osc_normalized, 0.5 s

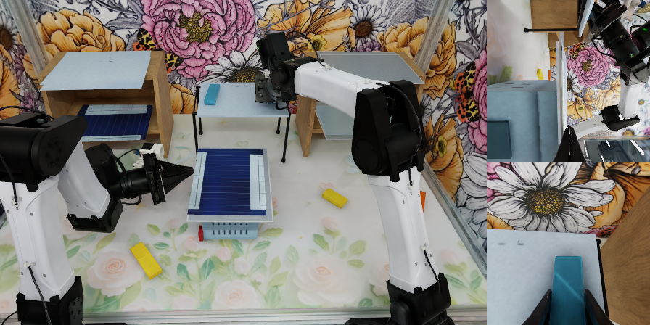R 568 -96 200, 80 0 -60, 2 -100 3, 29. L 318 113 141, 30 -95 1, -2 0 100, 0. Camera -246 11 664, 75 -3 -66, -3 -100 2

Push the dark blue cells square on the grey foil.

[0.001, -0.004, 0.001, -0.002, 0.003, 0.007, 0.67, -0.003, -0.001, 0.001, 0.000, 0.001, 0.002, 1.00]
